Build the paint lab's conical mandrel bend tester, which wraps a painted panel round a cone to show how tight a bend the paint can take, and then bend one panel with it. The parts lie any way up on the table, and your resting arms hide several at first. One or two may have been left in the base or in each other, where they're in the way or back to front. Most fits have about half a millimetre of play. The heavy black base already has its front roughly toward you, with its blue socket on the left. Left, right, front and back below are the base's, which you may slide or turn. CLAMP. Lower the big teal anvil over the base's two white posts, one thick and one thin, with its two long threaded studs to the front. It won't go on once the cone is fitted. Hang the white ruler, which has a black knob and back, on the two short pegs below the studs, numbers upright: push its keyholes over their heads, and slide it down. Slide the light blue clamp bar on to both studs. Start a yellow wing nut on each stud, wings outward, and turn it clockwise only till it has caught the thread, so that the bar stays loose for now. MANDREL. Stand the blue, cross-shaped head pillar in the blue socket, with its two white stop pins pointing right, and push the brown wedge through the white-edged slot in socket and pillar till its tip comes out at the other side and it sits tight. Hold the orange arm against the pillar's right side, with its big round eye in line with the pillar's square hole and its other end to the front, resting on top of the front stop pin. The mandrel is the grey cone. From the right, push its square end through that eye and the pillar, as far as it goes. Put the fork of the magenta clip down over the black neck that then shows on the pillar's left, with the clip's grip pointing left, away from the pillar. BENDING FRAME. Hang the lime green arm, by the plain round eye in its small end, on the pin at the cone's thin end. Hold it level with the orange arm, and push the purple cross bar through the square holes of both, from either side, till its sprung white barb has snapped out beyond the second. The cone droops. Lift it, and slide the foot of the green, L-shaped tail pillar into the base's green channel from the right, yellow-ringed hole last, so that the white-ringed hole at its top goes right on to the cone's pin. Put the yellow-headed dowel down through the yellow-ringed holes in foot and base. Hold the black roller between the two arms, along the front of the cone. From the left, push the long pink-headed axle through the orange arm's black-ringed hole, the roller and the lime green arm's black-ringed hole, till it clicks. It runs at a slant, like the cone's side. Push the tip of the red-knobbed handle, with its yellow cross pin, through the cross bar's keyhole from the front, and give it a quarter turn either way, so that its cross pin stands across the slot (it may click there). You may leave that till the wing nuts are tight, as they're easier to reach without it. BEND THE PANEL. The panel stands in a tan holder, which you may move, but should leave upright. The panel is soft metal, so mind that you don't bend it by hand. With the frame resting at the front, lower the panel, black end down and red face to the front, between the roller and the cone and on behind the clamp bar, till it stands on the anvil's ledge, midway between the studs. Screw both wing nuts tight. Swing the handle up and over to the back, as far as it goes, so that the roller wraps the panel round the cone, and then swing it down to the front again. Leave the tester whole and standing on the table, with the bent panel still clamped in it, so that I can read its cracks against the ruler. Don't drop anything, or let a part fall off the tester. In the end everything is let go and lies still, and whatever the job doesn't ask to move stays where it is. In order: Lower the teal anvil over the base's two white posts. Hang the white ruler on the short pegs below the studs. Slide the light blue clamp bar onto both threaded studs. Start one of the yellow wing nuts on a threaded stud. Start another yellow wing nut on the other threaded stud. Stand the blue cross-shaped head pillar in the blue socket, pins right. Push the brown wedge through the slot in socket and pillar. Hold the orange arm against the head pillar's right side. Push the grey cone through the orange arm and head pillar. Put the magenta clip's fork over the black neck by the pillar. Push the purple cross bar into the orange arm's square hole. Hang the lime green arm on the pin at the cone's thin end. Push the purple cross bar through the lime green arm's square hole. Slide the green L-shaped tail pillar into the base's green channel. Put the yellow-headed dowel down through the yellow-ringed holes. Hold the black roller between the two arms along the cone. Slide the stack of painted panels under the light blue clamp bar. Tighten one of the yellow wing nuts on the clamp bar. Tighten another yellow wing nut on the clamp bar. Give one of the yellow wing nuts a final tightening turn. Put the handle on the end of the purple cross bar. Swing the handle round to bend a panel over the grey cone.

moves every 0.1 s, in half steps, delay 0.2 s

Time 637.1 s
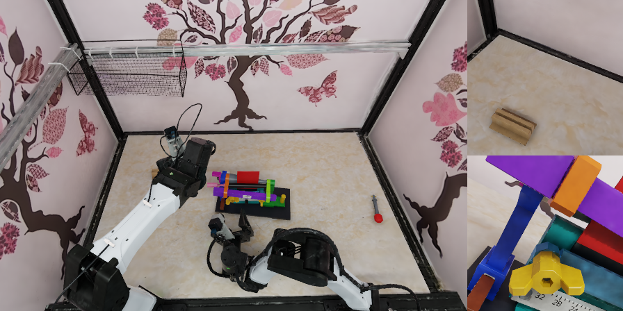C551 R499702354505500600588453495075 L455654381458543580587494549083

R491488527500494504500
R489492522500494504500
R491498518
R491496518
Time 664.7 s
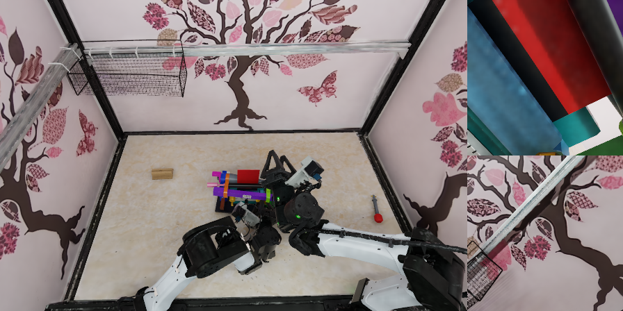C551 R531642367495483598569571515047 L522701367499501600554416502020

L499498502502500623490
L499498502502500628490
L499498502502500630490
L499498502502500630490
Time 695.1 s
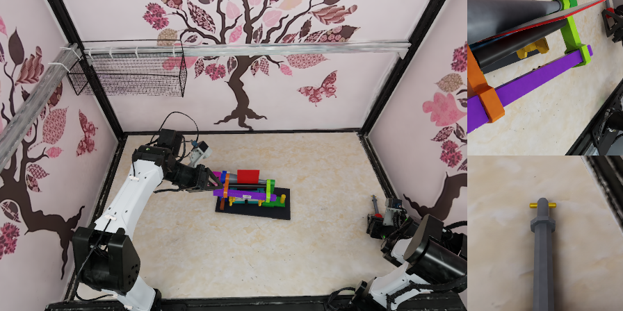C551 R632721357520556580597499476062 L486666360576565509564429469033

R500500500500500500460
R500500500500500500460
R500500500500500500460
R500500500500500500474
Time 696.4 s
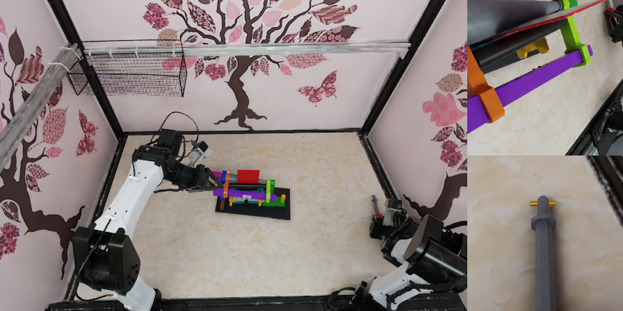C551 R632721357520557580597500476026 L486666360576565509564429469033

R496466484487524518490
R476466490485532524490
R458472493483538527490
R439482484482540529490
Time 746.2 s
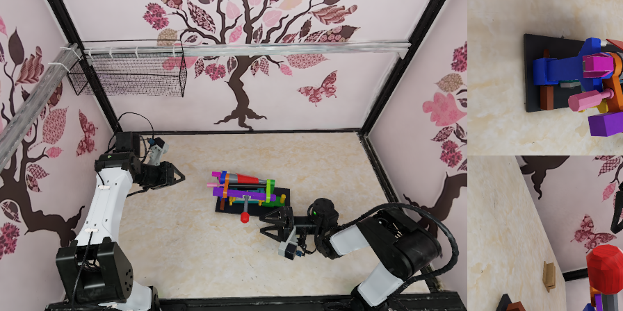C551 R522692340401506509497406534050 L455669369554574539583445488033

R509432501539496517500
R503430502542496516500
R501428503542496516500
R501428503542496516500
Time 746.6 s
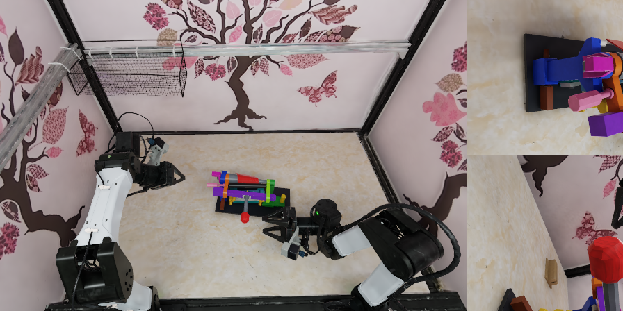C551 R524693340401506510498406535050 L455669369554574539583445488033

R501428503542496516500
R501430503542496516500
R500436504540498515500
R497448505532498513500
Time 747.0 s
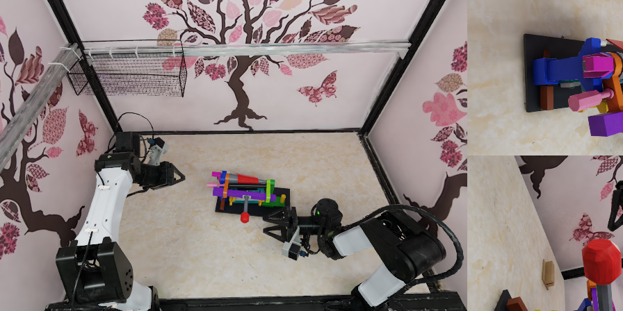C551 R524691339401505509498405532050 L455669369554574539583445488033

R497460505526500511500
R499470506518500509500
R500480504513500506500
R500488504507500504500
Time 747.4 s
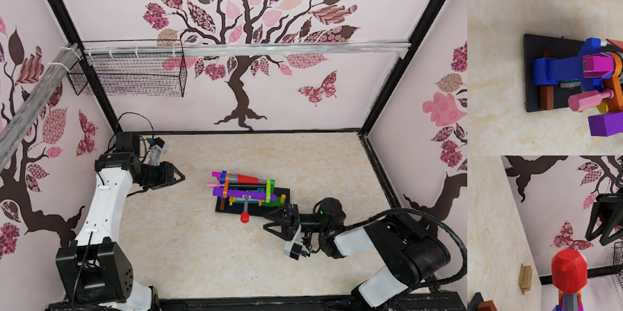C551 R524686339400500508502402521050 L455669369554574539583445488033

R499496502
hold
R499506502
R499508502494502499500
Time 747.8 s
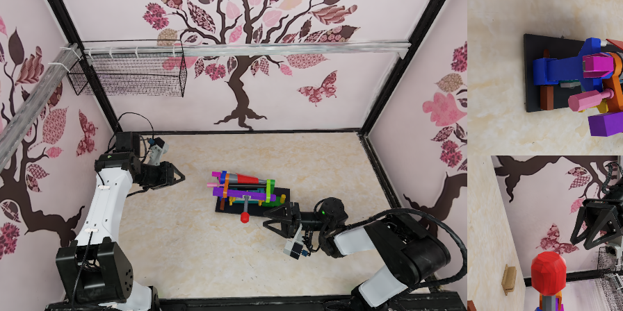C551 R524683340400497508505401515050 L455669369554574539583445488033

R499510502494502499500
R500508500494502499500
R500508500
R500504500
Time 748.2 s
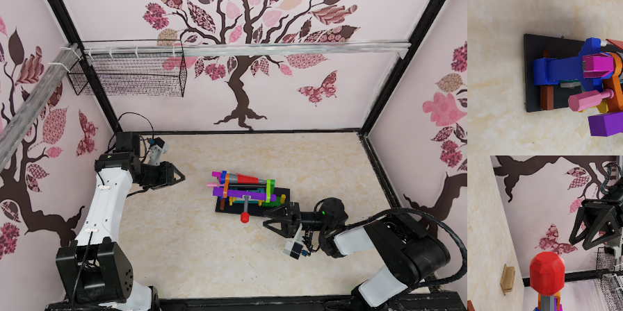C551 R524683340400496508505401515050 L455669369554574539583445488033

R501504498
R501504498
R501504498
R501504498
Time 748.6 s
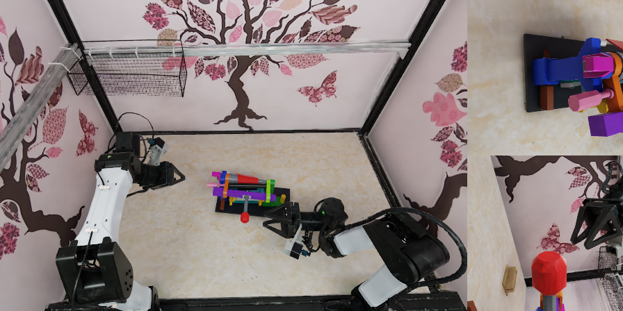C551 R524683340400496508505401516050 L455669369554574539583445488033

R501504498
R501504498
hold
hold
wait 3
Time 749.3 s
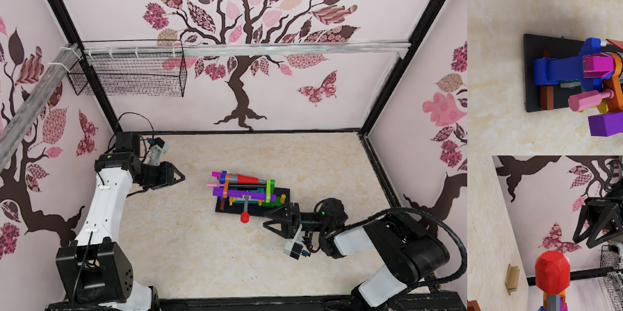C551 R524684340400497508504402517050 L455669369554574539583445488033

hold
hold
hold
hold
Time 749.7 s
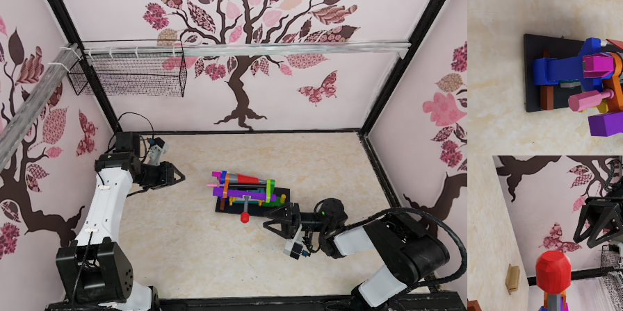C551 R524684340400497508504402517050 L455669369554574539583445488033

done
